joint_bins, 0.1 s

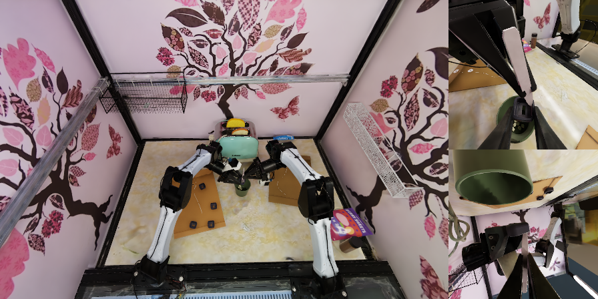R joints 17 138 124 -80 -69 96, 391 -18 175, -30 89 -36, -95 -25 16, 9. L joints -18 139 117 -67 70 89, 396 8 130, -28 -89 -37, -95 31 0, 30. Camera -85 39 907, 65 5 -76, 8 -100 0

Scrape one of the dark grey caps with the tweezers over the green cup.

127 129 130 128 127 124 0 128 128 128 128 128 128 56
